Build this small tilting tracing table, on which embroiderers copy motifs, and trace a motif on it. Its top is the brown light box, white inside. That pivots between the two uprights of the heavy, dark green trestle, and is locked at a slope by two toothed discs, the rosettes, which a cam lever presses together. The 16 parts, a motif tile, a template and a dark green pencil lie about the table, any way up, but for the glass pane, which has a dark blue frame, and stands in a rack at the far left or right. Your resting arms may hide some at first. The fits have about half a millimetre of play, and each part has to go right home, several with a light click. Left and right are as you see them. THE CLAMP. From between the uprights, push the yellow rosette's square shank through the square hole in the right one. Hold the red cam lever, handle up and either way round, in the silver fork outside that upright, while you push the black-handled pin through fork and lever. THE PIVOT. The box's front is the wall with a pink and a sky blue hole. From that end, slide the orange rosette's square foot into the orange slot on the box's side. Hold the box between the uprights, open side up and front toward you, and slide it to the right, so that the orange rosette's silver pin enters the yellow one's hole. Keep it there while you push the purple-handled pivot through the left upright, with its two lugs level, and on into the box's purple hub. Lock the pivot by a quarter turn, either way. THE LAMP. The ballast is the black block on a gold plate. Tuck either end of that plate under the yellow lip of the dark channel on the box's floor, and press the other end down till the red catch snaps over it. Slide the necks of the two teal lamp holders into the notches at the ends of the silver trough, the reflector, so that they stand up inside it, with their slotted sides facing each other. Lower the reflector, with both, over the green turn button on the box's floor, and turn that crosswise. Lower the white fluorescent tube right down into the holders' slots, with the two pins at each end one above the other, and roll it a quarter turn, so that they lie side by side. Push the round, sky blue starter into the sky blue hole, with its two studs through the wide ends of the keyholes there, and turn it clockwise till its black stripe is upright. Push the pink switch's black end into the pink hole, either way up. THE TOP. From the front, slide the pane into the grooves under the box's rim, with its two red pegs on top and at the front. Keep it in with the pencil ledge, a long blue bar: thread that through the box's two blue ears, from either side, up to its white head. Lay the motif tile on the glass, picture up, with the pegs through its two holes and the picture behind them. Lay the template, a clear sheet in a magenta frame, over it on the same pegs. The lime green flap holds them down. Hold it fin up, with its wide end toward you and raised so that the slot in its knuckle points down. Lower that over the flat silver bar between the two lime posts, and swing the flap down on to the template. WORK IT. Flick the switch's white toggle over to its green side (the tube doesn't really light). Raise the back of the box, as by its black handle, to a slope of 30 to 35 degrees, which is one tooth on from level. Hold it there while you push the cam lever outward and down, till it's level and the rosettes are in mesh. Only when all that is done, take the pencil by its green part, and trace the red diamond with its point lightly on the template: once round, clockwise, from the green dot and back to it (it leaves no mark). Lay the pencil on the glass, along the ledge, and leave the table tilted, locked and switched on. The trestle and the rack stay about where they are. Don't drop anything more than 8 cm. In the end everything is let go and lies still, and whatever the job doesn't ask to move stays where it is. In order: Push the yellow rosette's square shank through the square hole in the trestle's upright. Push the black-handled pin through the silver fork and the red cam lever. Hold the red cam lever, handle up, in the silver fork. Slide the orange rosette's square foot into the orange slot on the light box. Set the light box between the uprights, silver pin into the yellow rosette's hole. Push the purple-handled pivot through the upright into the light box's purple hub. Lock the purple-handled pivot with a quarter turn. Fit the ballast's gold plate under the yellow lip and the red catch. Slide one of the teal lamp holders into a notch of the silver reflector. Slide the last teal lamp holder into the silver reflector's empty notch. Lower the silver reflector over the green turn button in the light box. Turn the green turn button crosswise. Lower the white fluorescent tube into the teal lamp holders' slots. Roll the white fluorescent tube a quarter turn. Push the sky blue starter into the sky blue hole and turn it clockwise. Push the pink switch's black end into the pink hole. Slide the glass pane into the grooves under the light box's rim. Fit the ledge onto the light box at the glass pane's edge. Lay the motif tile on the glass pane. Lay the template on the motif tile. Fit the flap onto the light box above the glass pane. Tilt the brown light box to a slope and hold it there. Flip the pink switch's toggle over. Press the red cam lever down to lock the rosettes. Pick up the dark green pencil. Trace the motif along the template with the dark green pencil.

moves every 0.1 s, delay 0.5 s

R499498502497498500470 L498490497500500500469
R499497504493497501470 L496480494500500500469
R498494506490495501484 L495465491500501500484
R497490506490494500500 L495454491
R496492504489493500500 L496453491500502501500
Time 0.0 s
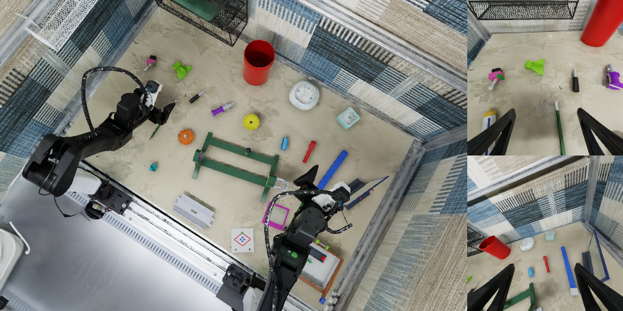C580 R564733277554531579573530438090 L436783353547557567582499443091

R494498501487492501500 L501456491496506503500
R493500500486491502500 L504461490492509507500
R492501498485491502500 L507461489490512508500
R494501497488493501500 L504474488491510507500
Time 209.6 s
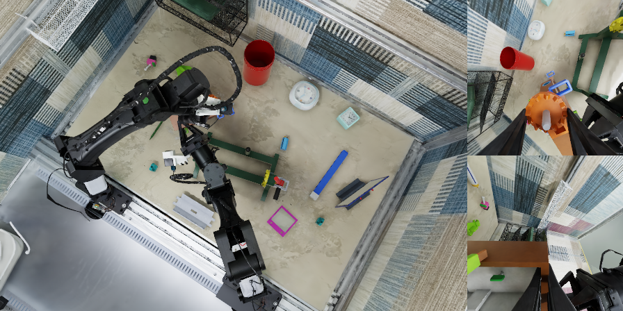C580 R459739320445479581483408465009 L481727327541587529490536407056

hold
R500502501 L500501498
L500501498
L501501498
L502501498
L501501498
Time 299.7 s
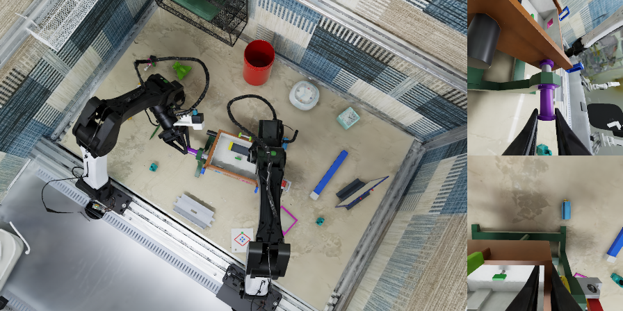C580 R524771297508598520594499467017 L461773302547545424477423441024

L494498492484498508490
L494499492484497507490
L495499492484497507490
L495499492484497507490
L494499492484497507490
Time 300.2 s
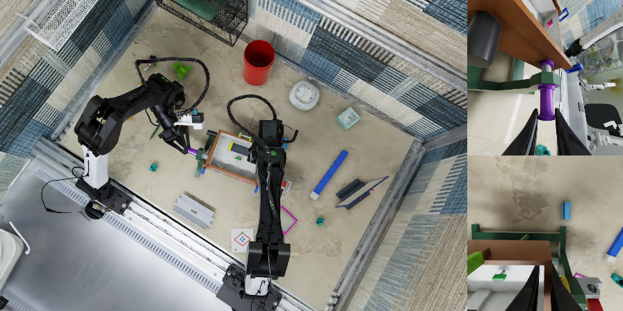C580 R524771297508598520594499467017 L461773302547543423478421443024

L494499492484497507490
L494499492484497507490
L495499492484497507490
L495499492484497507490
L494499492484497507490
L494499492484497507490
L495499492484497507490
L495499492484497507490
L496499494489498505514
L498499497493499503513
L499500498497499502512
L489504495499502508500
L483507494498503512500
L479508491495503515500
L475508487491502519500
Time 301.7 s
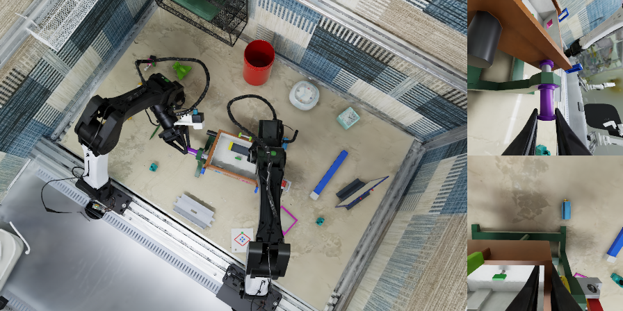C580 R524771297508598520594499467017 L462773303549542424475423442030

L473507485489502521500
L471507484488502522500
L471507483487502522500
L471507482487503522500
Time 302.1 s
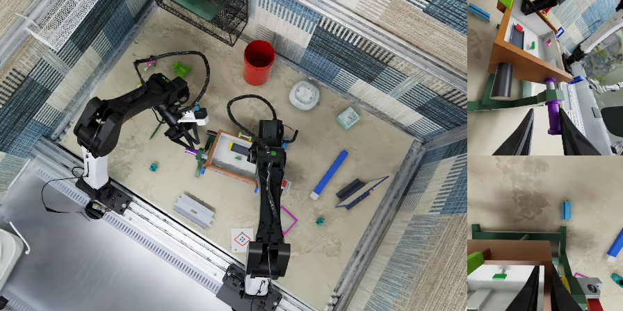C580 R524771297508598520594499467017 L468771306556542429465434434036

L472507481488503521500
L474506482488503520500
L477505484490503517500
L478505485490503516500
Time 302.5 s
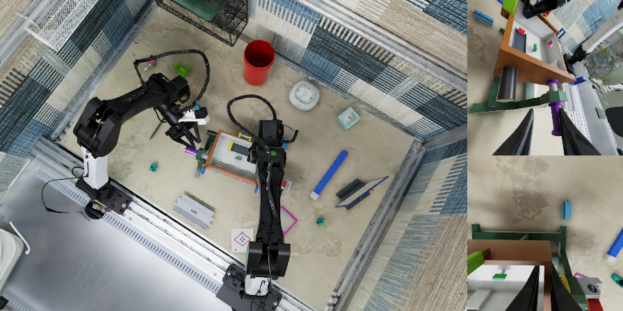C580 R524771297508598520594499467017 L469771306557542429465435433036

L481504487491503514500
L484504489493503512500
L487504491495502510500
L490504493496502507500
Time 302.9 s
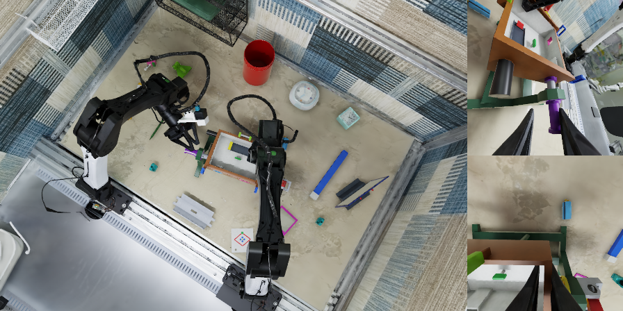C580 R524771297507598520594500467017 L467772305554542428469430436036

L500496499
L506491502498498496500
L508491503499497495500
L509491504500497495500
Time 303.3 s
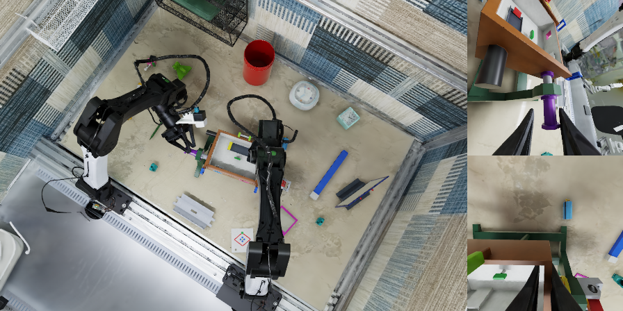C580 R523771297507598520594500467017 L463773303549544425474425440036

L509492504500497495500
L508493503500498495500
L506495502500498497500
L503497501
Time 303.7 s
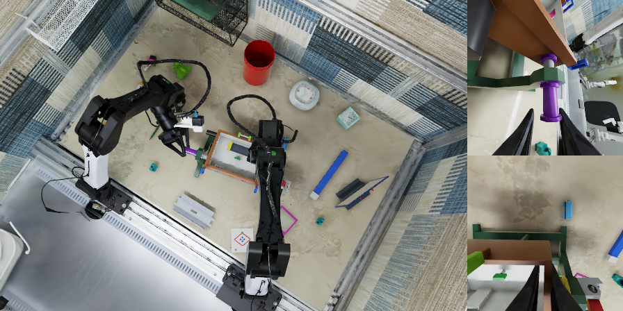C580 R523771297507598520594500467017 L459775301543545422479421442036

L502499501
hold
hold
L501501502505500499500
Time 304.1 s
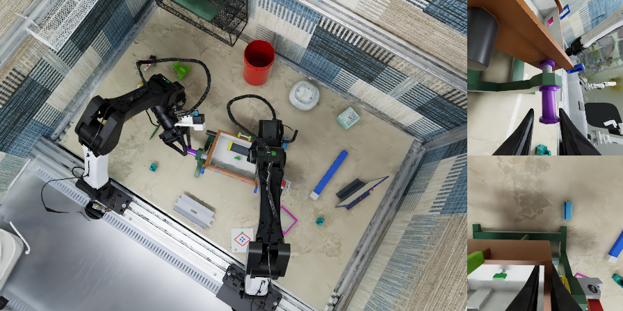C580 R523771297507598520594500467017 L461774301546544422477421442036

L501502503508500498500
L501501502510500497500
L499501500511501497500
L499502499511501498500
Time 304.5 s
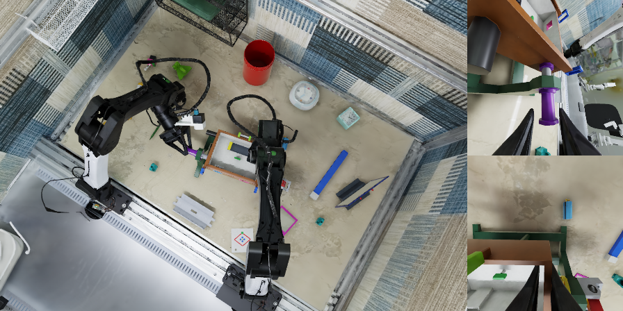C580 R523771297507598520594500467017 L462773301547543423477421443036

L498504498510501499500
L497504498511501499500
L497505498511501499500
L497505498512502499500
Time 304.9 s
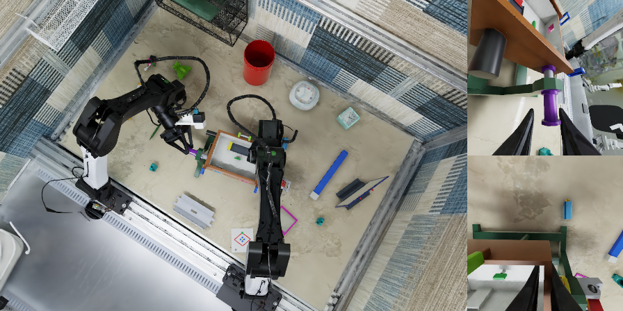C580 R523771297507598520594500467017 L463773303549545426476425438036

L497505499512502499500
L497505499511501500500
L497505499511501500500
L497505499512501500500
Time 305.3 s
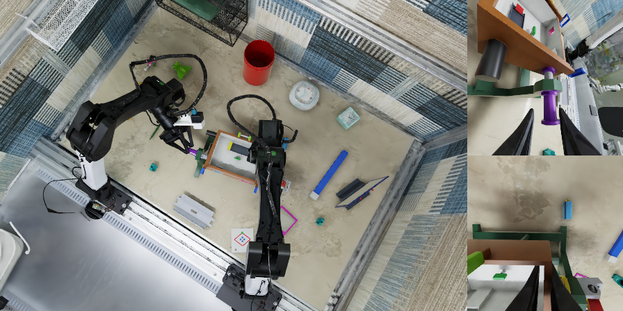C580 R523771297507598520594500467017 L463772303553549431474432432036

L498505499512501499500
L498505500512501499500
L498505501512501499500
L498506501512500499500
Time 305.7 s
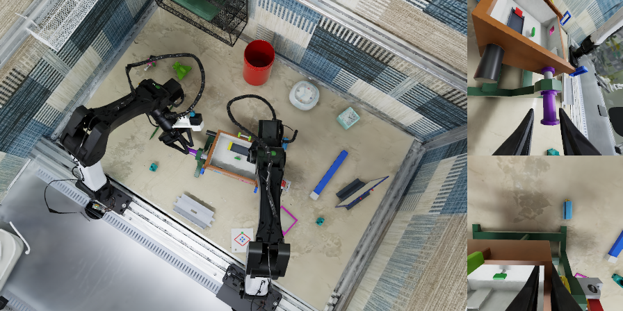C580 R523771297507598520594500467017 L463772303554554435472439426036

L498506500512500499500
L499505500512500499500
L500504502513500499500
L500505502513500499500
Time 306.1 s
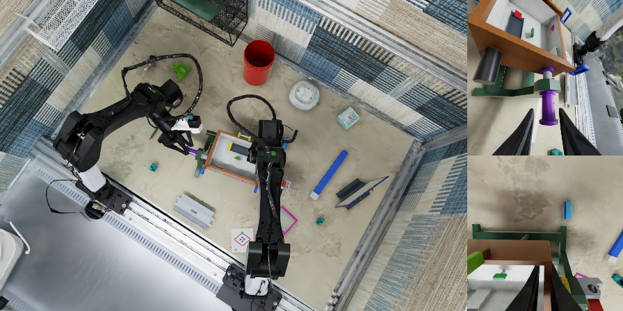C580 R523771297507598520594500467017 L463772303555557439471445422036

L499505502512500499500
L499505502512500499500
L499505503512500499500
L500505503513500499500
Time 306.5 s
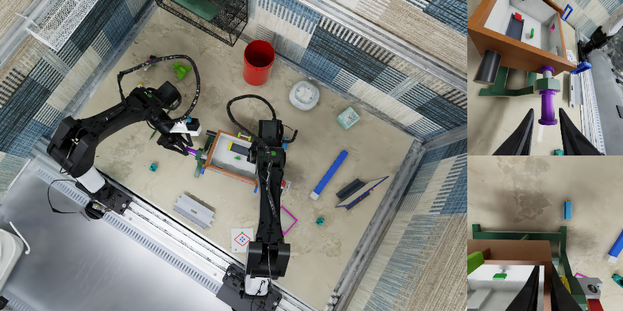C580 R523771297507598520594500467017 L462772302557560444470452417036

L500505503513499499500
L500505503513499498500
L500504504513499498500
L501504504513499498500
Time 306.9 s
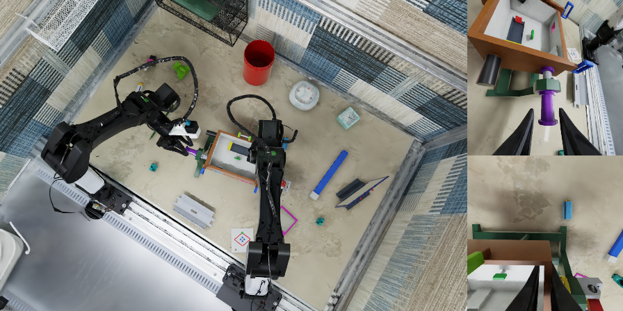C580 R523771297507598520594500467017 L462772302559563450469460414036

L501504504513499498500
L501504504513499498500
L501504505513499498500
L500504504512499498500
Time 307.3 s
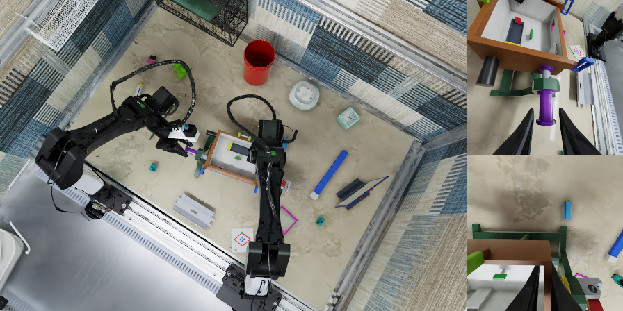C580 R523771297507598520594500467017 L462772302560566456468469410036

L499504502511499499500
L499504503509499499500
L501503504508499500500
L501504505506499500500
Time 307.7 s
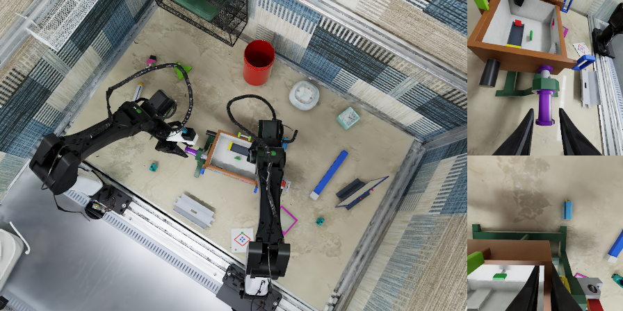C580 R523771297507598520594500467017 L462772302562568461467477408036

L501504504505499501500
L500504503505499500500
L500503503504499500500
L500502502
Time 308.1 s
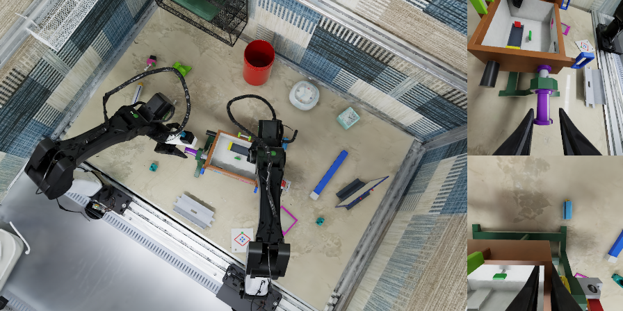C580 R523771297507598520594500467017 L462772301563569465467483407036

L501500502
hold
hold
hold
